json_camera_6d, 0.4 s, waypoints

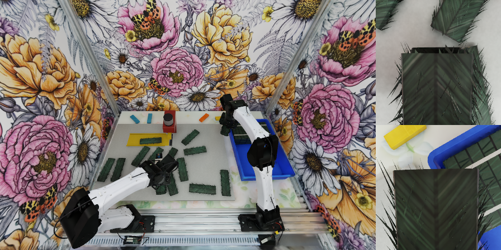R 246 0 975, 14 35 93, 89 36 -27, 38. L -137 280 821, -5 38 92, 99 -6 8, 38. Camera 885, 0 -65 -76
{"right": {"position": [0.246, 0.000, 0.975], "rotation": [0.423, -0.868, 0.259, 0.895, 0.356, -0.269], "gripper": 0.038}, "left": {"position": [-0.137, 0.280, 0.821], "rotation": [-0.087, -0.922, 0.377, 0.995, -0.060, 0.084], "gripper": 0.038}}

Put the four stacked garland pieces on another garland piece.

{"right": {"position": [0.338, 0.046, 0.920], "rotation": [0.868, -0.493, -0.050, 0.385, 0.734, -0.560], "gripper": 0.027}, "left": {"position": [-0.092, 0.268, 0.828], "rotation": [-0.321, -0.899, 0.297, 0.941, -0.268, 0.208], "gripper": 0.027}}
